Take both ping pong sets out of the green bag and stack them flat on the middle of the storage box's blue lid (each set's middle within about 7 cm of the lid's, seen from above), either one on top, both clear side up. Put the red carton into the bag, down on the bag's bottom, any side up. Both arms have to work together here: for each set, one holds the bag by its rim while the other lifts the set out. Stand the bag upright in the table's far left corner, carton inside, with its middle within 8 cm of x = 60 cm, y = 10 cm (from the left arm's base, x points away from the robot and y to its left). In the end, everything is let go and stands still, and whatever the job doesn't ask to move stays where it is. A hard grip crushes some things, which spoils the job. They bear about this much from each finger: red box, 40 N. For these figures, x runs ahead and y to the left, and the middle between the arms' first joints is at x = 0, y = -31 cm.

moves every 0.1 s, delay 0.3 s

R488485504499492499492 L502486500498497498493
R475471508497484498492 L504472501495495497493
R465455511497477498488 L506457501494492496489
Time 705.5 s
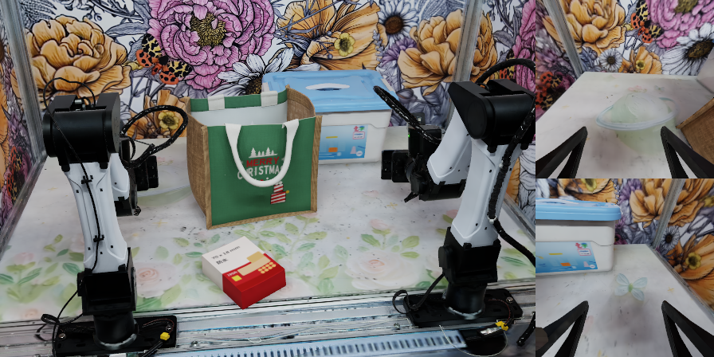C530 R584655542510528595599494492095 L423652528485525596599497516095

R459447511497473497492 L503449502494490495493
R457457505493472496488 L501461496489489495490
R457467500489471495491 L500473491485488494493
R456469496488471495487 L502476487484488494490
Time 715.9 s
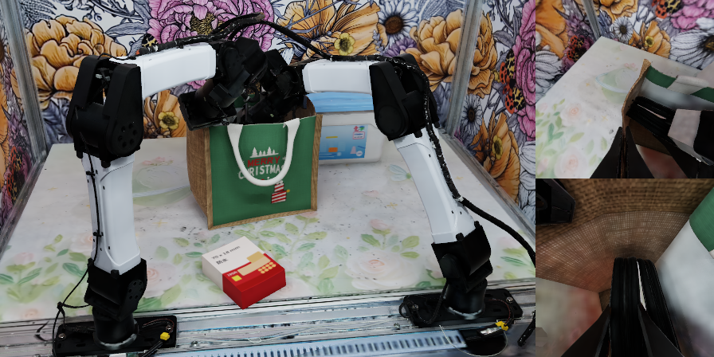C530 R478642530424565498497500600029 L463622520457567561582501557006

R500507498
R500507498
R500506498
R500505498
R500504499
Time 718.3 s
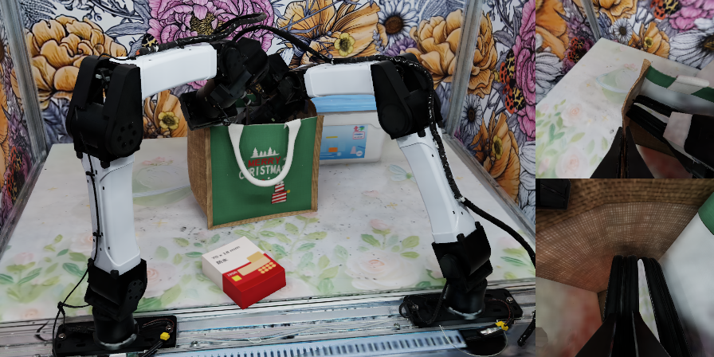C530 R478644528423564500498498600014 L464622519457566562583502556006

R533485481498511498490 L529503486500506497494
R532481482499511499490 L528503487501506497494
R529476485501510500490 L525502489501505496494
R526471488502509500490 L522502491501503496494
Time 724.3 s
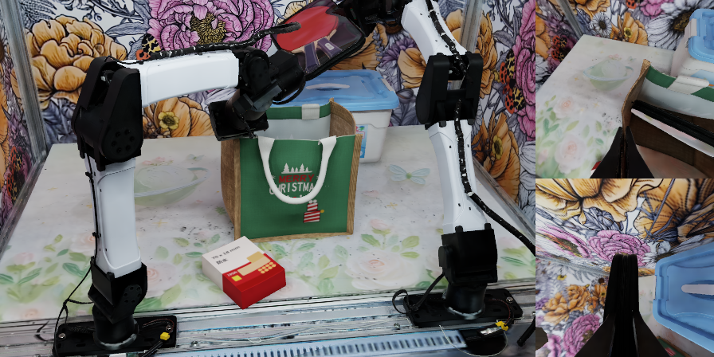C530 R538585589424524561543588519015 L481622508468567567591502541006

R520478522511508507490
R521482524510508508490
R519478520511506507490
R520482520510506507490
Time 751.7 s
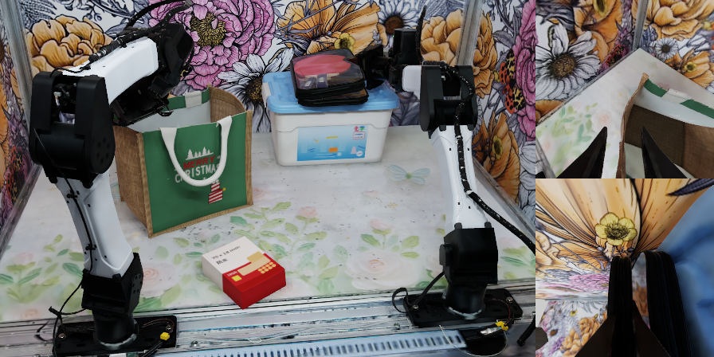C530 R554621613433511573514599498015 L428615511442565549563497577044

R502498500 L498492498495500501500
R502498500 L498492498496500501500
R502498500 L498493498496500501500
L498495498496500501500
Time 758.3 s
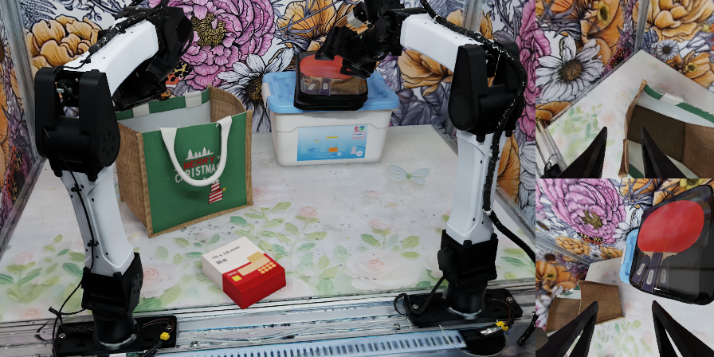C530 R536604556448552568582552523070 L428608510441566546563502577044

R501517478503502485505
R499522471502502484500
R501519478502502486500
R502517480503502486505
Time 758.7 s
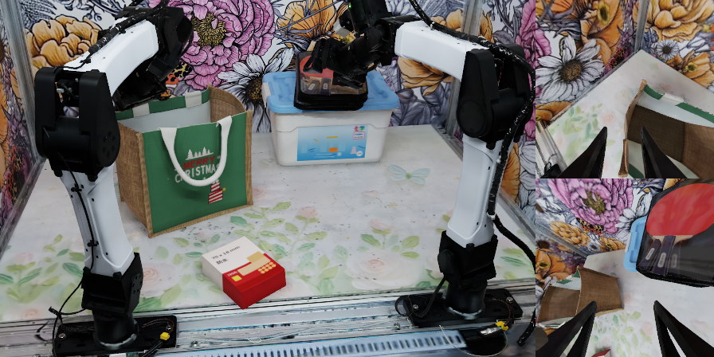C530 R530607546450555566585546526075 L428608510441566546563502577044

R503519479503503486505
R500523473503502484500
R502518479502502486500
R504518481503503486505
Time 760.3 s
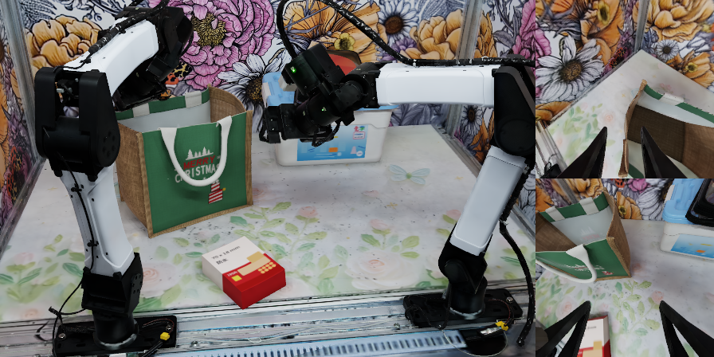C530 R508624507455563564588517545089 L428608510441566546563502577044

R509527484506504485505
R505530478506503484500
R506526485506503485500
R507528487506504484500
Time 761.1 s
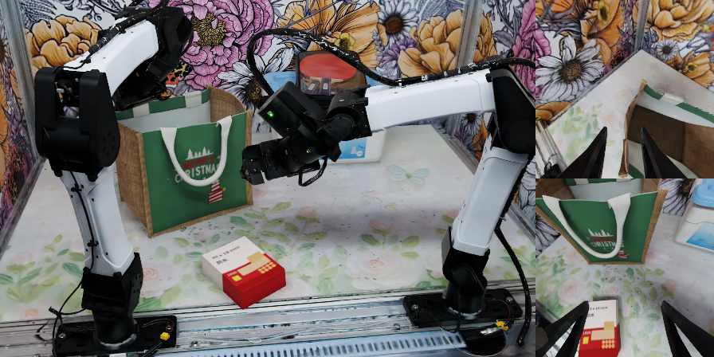C530 R499632487455563563584507553094 L428608510441566546563502577044

R512529488510504483500
R510532482511502482500
R511528488510502483500
R512527490510503484500
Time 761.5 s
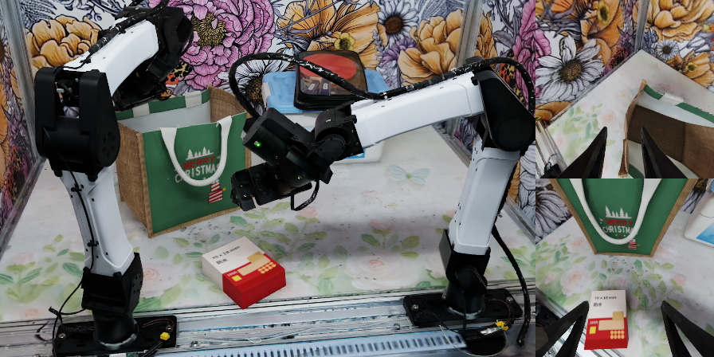C530 R495638477456564563582501557094 L428608510441566546563502577044

R512526489512503484500
R510527485513502484500
R510522489512501485500
R509516496512502487500
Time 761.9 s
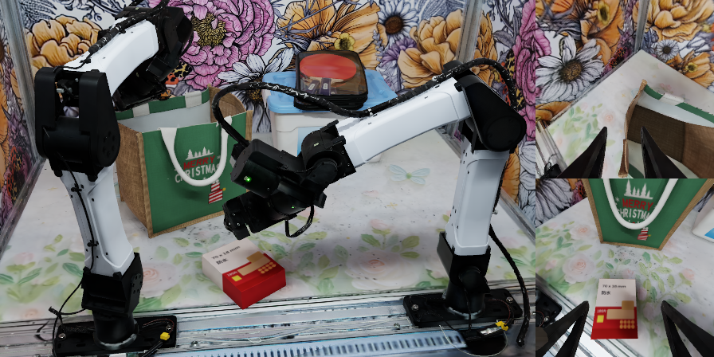C530 R492645467457564563580495560094 L428608510441566546563502577044

R509510500512503489500
R508510500512503489500
R510511500512502488500
R511509504512503488500
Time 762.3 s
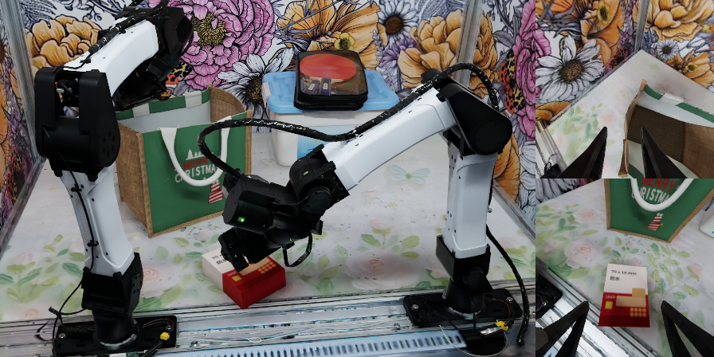C530 R491652458458565563576488563094 L428608510441566546563502577044

R512507508512503489500
R511506510512503489500
R512506510512503489500
R511506509512503489500
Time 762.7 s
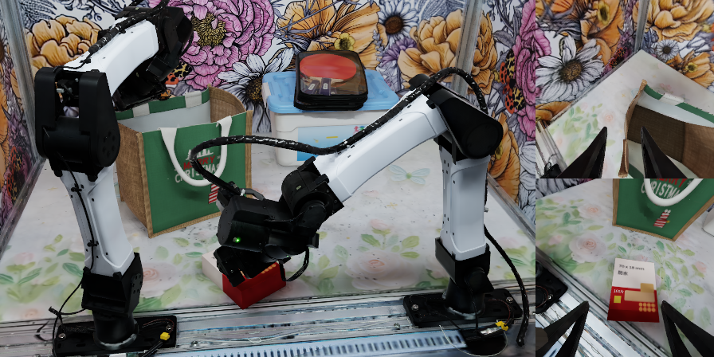C530 R490654453458565564575485565094 L428608510441566546563502577044

R511506509512502489500
R512505511511502489500
R513504514511503490500
R513502516511503490500
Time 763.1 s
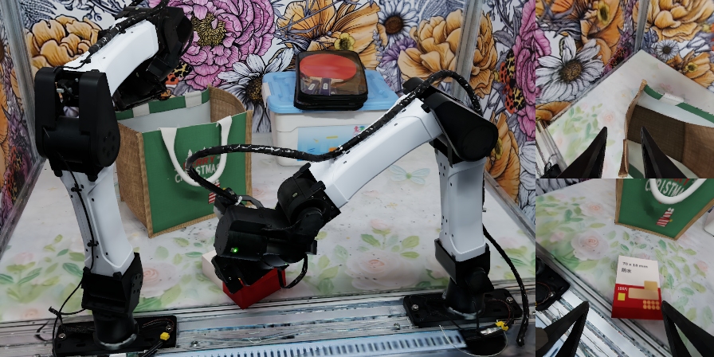C530 R489656450458564564574484565094 L428608510441566546563502577044

R513502516511503490500
R513502516511503490500
R513502516511503490500
R512502515510503491500
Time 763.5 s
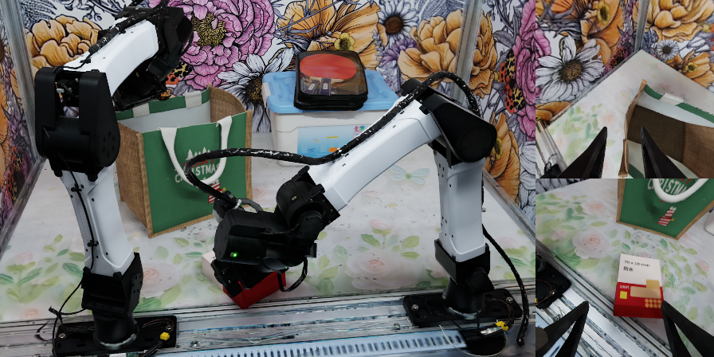C530 R489656450458564564574483565094 L428608510441566546563502577044

R511501512508502492500
R508499508506501494500
R505499505503500496500
R502500503
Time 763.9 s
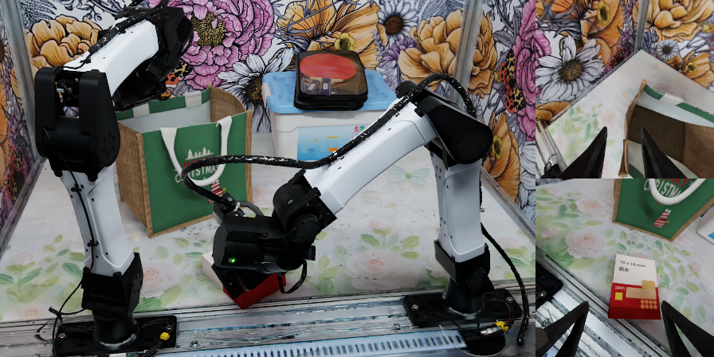C530 R490657451462562568574477563094 L428608510441566546563502577044

R501501502
hold
hold
hold
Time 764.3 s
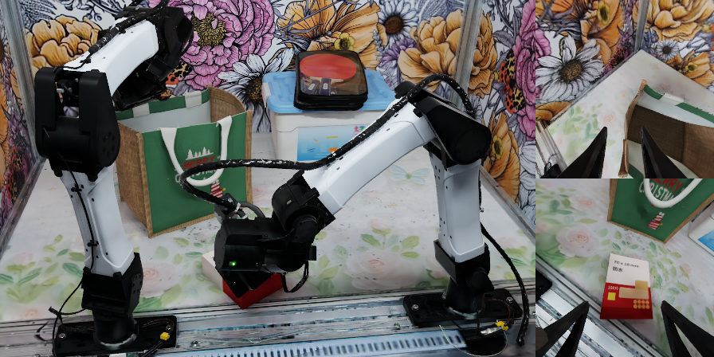C530 R492657453465561571573471562094 L428608510441566546563502577044

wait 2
R493510509499501501500
R486518519499502501500
R482527525499503500500
R481532524499502500500
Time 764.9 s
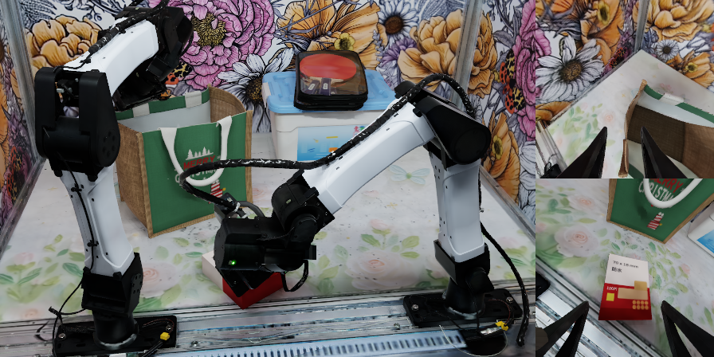C530 R492657453465561571573470561094 L428608510441566546563502577044

R487530514
R492527505498498502500
R499522501498498502500
R502520500497498502500
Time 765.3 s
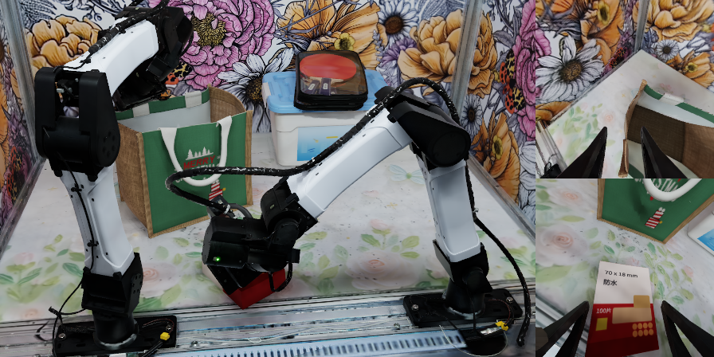C530 R488664462470560574576468557094 L428608510441566546563502577044

R503519500497498501500
R504518500496499500500
R505520498495498498500
R507523496494498496500
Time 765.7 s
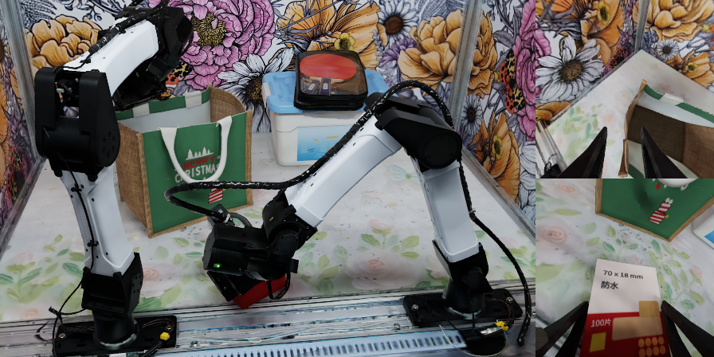C530 R488669464469560574576469557094 L428608510441566546563502577044

R504525492494498493495
R501527489495498491495
R503523489492499494495
R506520489488498499495
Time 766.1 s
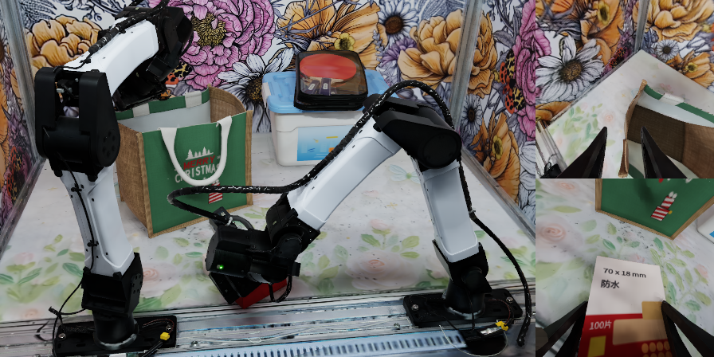C530 R488671465468560573576471558093 L428608510441566546563502577044

R513514492482499506495
R517509494478498513495
R520506496474499516495
R521506498473499517495
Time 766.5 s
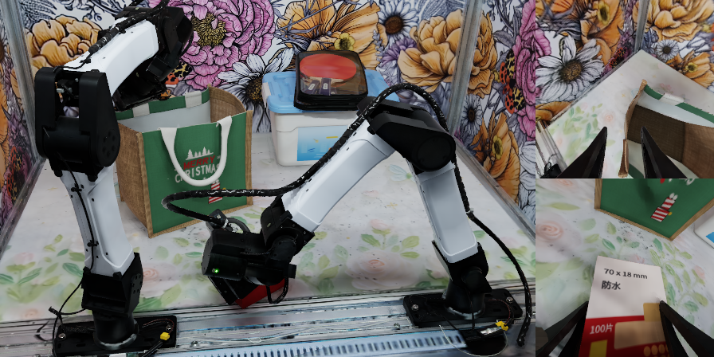C530 R488671465469559574576469557088 L428608510441566546563502577044

R520507500474499517495
R521507500475499518495
R522508501476499518495
R522509502477499517495
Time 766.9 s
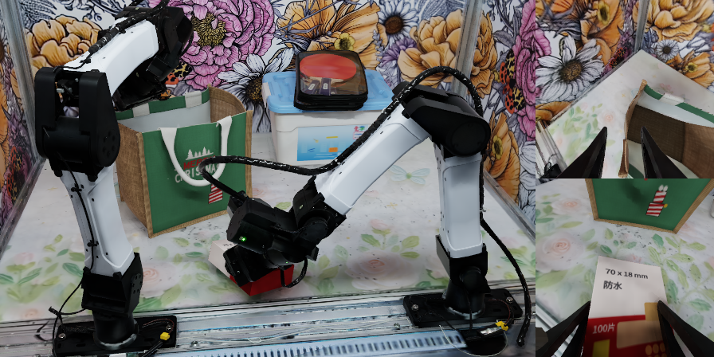C530 R492667467456564563579495561082 L428608510441566546563502577044

R521510502478499517495
R521511502478499516495
R520512502479498516495
R520513502479498516495
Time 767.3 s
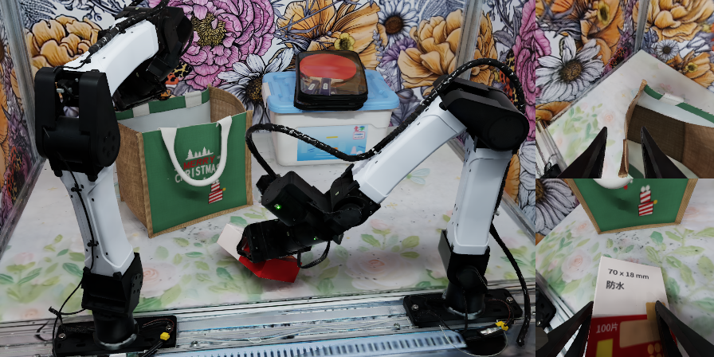C530 R496663471440561552577527558077 L428608510441566546563502577044

R520513502480498516495
R520513502480498516495
R521511504484497512495
R523510505488497508495
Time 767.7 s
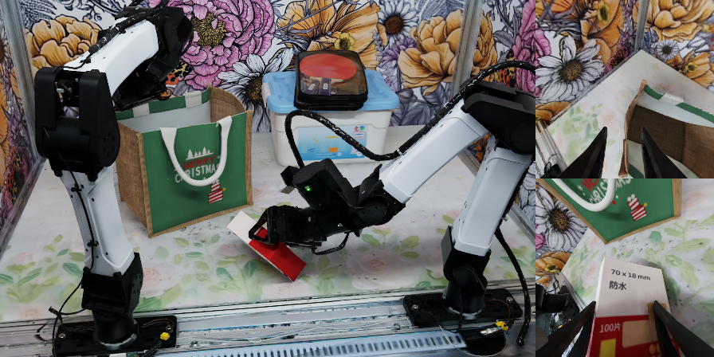C530 R500661475427553543568553550072 L428608510441566546563502577044

R523508505493497502495
R523507505496496498495
R517505500498495493507 L512497492500503497509
R512503496500493491508 L525494484500505495509
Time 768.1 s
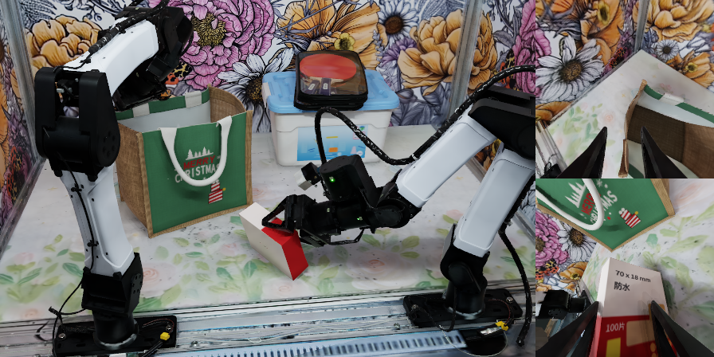C530 R505659480419544538558570542065 L428608510441566546563502577044

R506499492501491490505 L535490477500507493505
R502497491501492493500 L528490479501506493500
R502493489500492494511 L526492475501505492509
R502489489500492495511 L528496472500505492509
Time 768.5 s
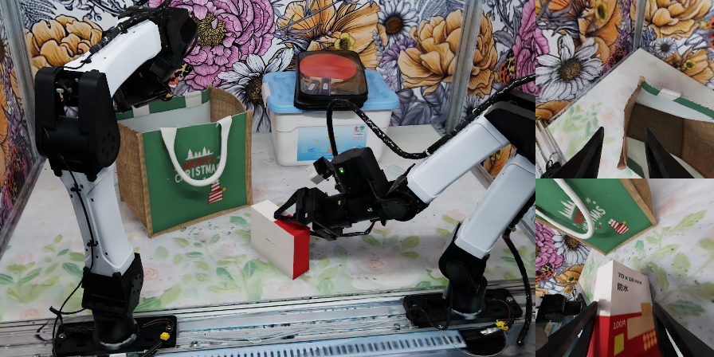C530 R511659484422548539562568540070 L432608509443567548566502575052

R502483490501492495506 L535497470499506491505
R500483492501493498500 L527497476499504492500
R505480493501494499500 L525501476499503492509
R510479494501495500500 L527504475499503492509
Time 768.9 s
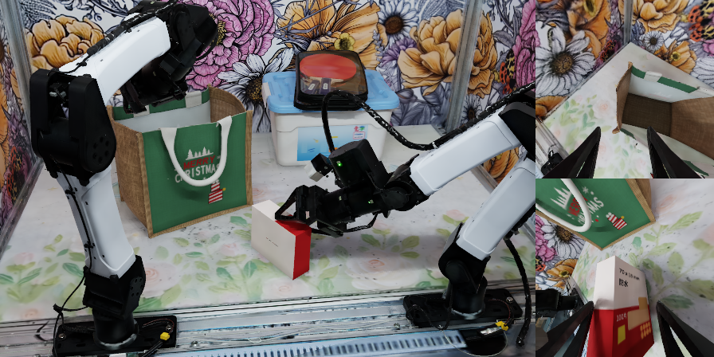C530 R513658483425555537566562543081 L442606504451569553572497570060

R513473494501496501500 L535507472498505491505
R507476494501496502500 L525506477498504492500
R514480500502496499500 L523510478497502493509
R522486507503496496500 L525514479496502494509
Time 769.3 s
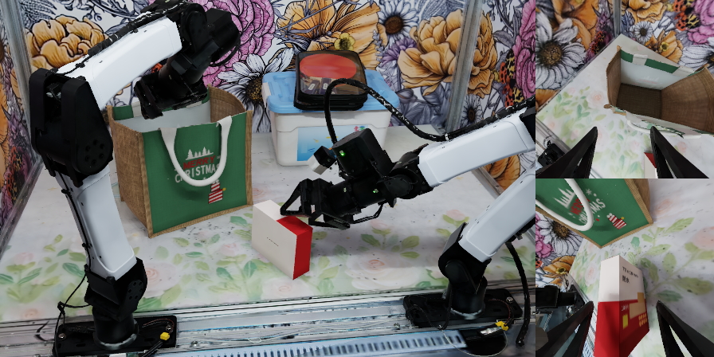C530 R516654483427557536568559544081 L453606498459572556576493565068

R530484513504496495500 L533519477495503494505
R520484506504494498500 L524519481495502496500
R519486504504493497500 L522524485493500497508
R521488505504492496500 L524528486492499498508
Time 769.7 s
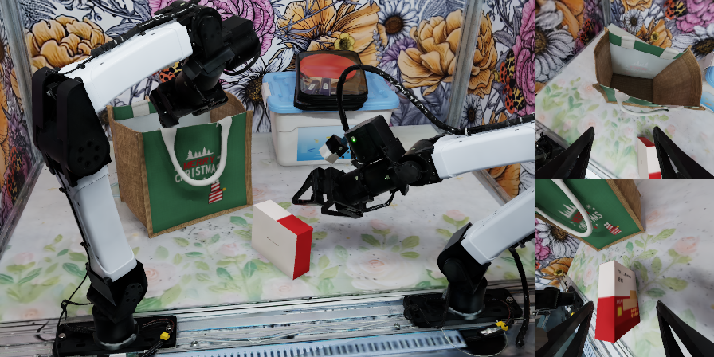C530 R523650487430560539571555543081 L463607493467574559579487560076

R528485512505493495500 L530531486491500499505
R520484509505493497500 L526528487492500500500
R519484506505491497500 L524528488492499500508
R521485507505491496500 L525529488492498499508
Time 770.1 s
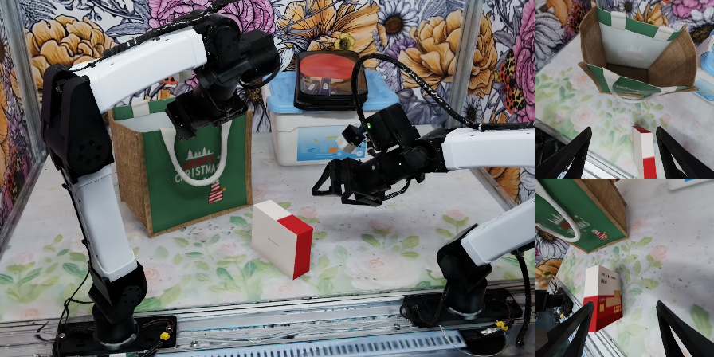C530 R533648492436564542576549543081 L472612490472577557580486558083

R527483512506493495500 L529532487491499499505
R518485508506492497500 L524528488492499499500
R517487507506491496500 L524528488492499499500
R519489509505491496500 L524528487492498500500
